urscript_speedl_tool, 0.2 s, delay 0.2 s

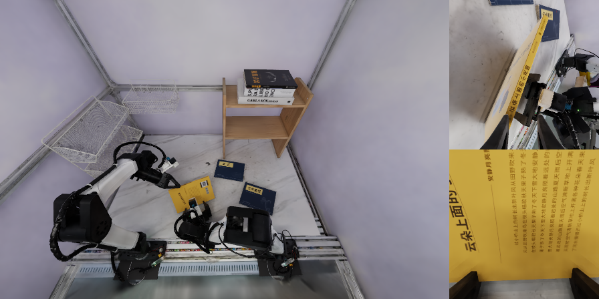R -151 780 242, -34 43 84, 93 1 37, 89. L -228 643 298, 78 61 -10, 53 -74 -41, 26. Camera 795, 1 77 63, 100 -1 0

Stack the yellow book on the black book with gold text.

speedl(in_tool([0.001, -0.003, -0.004, 0.00, -0.01, -0.03]), a=5) # right
rq_move(6) # right
speedl(in_tool([0.000, -0.001, -0.002, -0.02, 0.00, -0.01]), a=5) # left
rq_move(183) # left
